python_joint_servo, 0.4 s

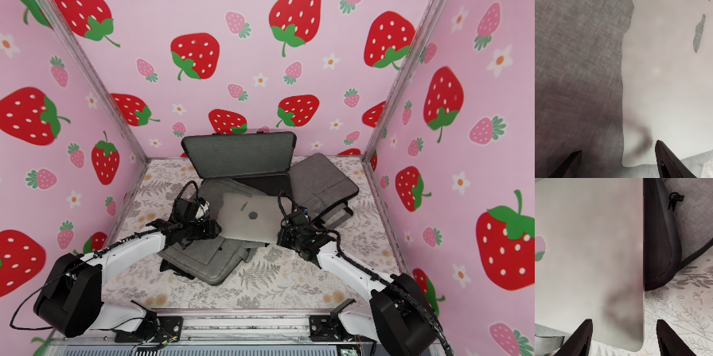R joints 32 73 38 -20 2 43, 276 -145 77, 51 28 -82, -12 -92 -38, 60. L joints -24 84 47 -21 9 -26, 310 137 73, 41 -37 -83, -10 -93 36, 59. Camera -92 -88 879, 63 1 -78, 0 -100 -2
right.servo_j([0.553, 1.279, 0.672, -0.353, 0.030, 0.758])
right.gripper.move(0.060)
left.servo_j([-0.420, 1.472, 0.825, -0.368, 0.162, -0.451])
left.gripper.move(0.059)

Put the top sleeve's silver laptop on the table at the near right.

right.servo_j([0.614, 1.358, 0.690, -0.275, 0.083, 0.814])
left.servo_j([-0.480, 1.499, 0.827, -0.287, 0.127, -0.511])
left.gripper.move(0.060)
